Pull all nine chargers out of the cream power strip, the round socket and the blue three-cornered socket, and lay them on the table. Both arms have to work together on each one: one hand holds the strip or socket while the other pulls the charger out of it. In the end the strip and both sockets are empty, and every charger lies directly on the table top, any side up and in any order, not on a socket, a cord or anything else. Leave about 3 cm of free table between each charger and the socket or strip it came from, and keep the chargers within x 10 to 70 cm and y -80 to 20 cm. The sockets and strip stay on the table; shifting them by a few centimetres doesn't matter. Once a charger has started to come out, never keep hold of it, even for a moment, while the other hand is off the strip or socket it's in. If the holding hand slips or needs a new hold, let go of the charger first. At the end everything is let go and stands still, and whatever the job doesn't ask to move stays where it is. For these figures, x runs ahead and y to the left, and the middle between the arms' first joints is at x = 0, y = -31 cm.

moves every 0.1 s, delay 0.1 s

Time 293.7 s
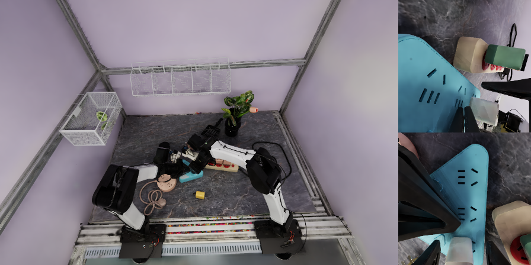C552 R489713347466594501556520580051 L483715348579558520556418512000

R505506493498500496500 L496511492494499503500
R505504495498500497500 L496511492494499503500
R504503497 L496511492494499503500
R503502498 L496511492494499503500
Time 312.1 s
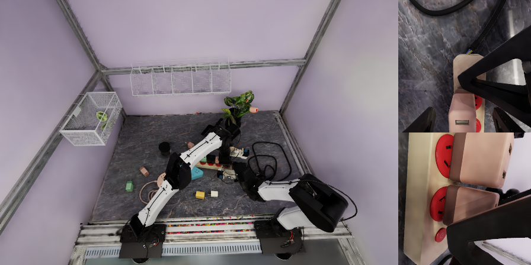C552 R543712355488550586493413549000 L535710356525597496481501402063

R501513495497499499500 L503507503
R502514494497499498500 L503507502
R503515492496499498500 L503507502
R503515492495498498500 L504500503502499497500
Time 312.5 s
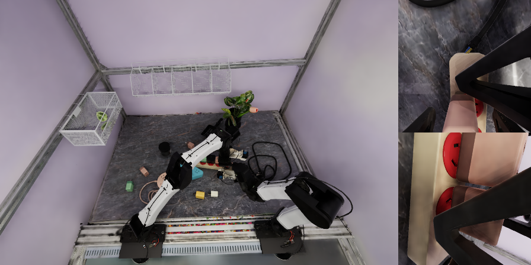C552 R544713355489550586493413550000 L534715356523597495481499402063

R504517490495498497500 L503495502502499498500
R505518489494498497500 L501493500501499498500
R505518490494499496500 L500493500
R505517490494499497500 L499493500
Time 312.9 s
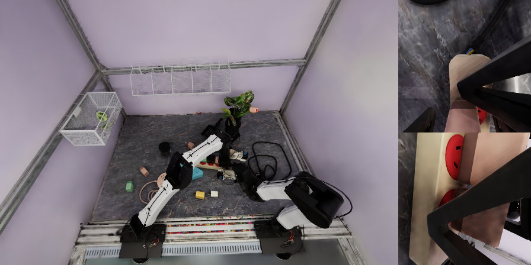C552 R543713354488550585493414550000 L535717356524597495481500402063

R505517491495499497500 L500492499
R505516491495499497500 L501492499
R505516491495499497500 L501491499
R504513492496499497500 L501491500
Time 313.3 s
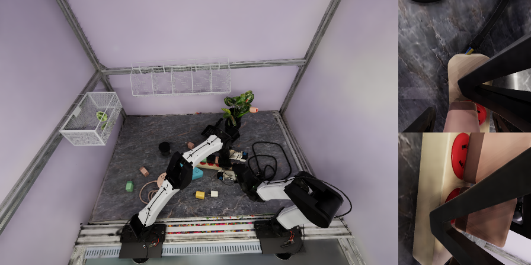C552 R544715354488552585492414551000 L535717356523597495481499402063

R503509494497499498500 L500491500
R502506497 L501490500
R502506497 L501489500
R501506497 L502489501
